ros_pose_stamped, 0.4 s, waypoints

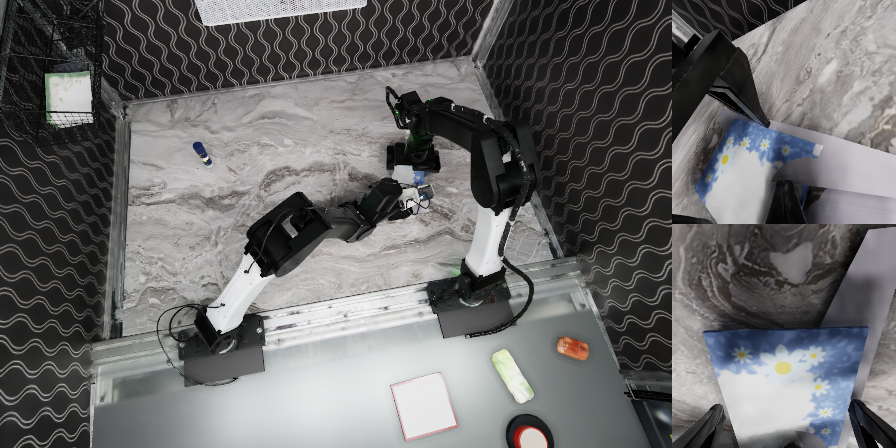R 353 -239 21, 0 -1 -100, -23 -97 1, 92. L 296 -227 17, 48 -76 -45, -83 -23 -50, 0. Camera -111 50 889, 37 -7 -93, -18 -98 0
right_pose: {position: {x: 0.3531, y: -0.2395, z: 0.0209}, orientation: {x: 0.993, y: -0.115, z: -0.001, w: 0.003}}
right_gripper: {position: 0.0923}
left_pose: {position: {x: 0.2959, y: -0.2275, z: 0.0166}, orientation: {x: 0.592, y: -0.611, z: 0.514, w: 0.107}}
left_gripper: {position: 0.0000}

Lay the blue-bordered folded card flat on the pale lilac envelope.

right_pose: {position: {x: 0.3651, y: -0.2419, z: 0.1038}, orientation: {x: 0.993, y: -0.116, z: -0.004, w: 0.001}}
right_gripper: {position: 0.0924}
left_pose: {position: {x: 0.2912, y: -0.2206, z: 0.0251}, orientation: {x: 0.600, y: -0.617, z: 0.499, w: 0.101}}
